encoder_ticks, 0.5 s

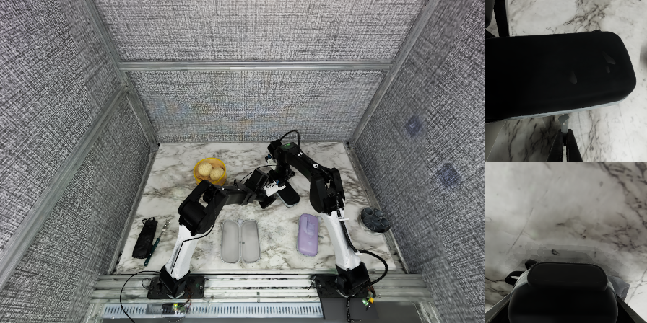R joints 22 143 125 -69 -1 -6, 454 -115 31, 3 2 -100, 48 -88 0, 81. L joints -40 126 76 1 20 21, 366 -82 26, 24 -66 -71, -93 -36 2, 4. Camera -125 60 905, 63 0 -77, 0 -100 -1
2297,3679,3468,1262,2041,1977,81,1590,3482,2916,2055,2278,2283,4

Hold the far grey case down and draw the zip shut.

2294,3676,3455,1279,2036,1968,71,1584,3496,2927,2060,2284,2295,0
